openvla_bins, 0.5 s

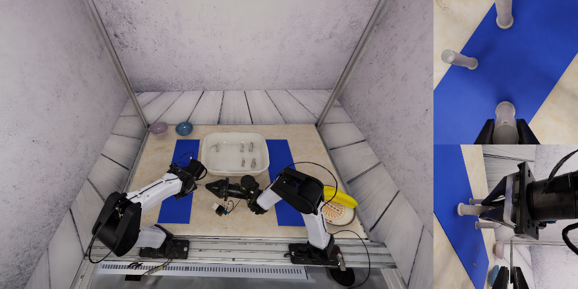R -36 189 817, -98 -12 19, -6 -67 -74, 3. L -163 213 867, -25 32 91, 84 -40 37, 19. Camera 862, -4 -65 -76

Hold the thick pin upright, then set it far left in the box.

129 129 129 128 128 128 0 130 132 121 131 176 185 19
